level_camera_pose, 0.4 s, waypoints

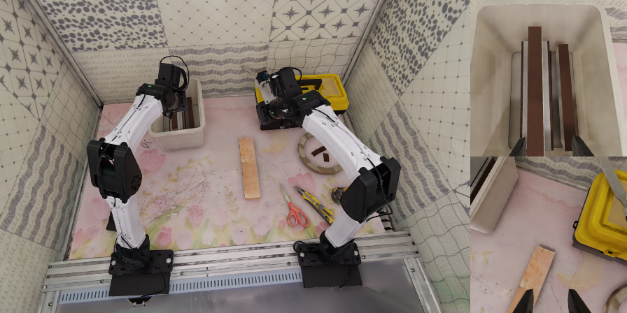R 95 647 573, -30 75 60, 89 0 45, 31. L -222 711 662, -9 78 62, 99 -1 16, 39. Camera 920, 0 85 52, 100 0 0
R524662393470575560589500545031 L445678415491578562599499516039

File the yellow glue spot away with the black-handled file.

done
